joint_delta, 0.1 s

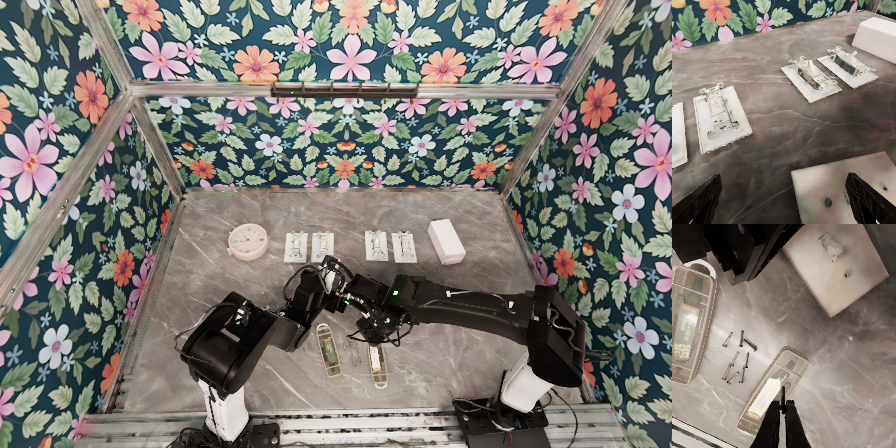R joints 57 98 69 -53 6 26, 199 -35 92, 17 6 -98, 50 -86 3, 5. L joints -37 105 34 45 -3 -2, 359 48 70, 75 -50 -44, -55 -83 0, 91. Camera -108 106 923, 61 -8 -79, -11 -99 2

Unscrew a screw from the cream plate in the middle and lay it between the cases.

R571505492541548626495 L510465543351535540501
